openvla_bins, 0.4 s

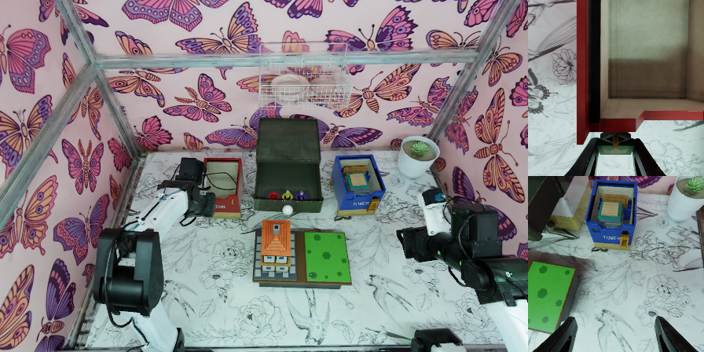R 356 133 727, -10 -10 99, 99 -13 9, 71. L -188 101 956, 4 26 97, 100 -1 -4, 29. Camera 906, -1 -64 -77

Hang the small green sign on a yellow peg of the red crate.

128 128 128 128 128 128 193 128 128 130 154 128 127 69
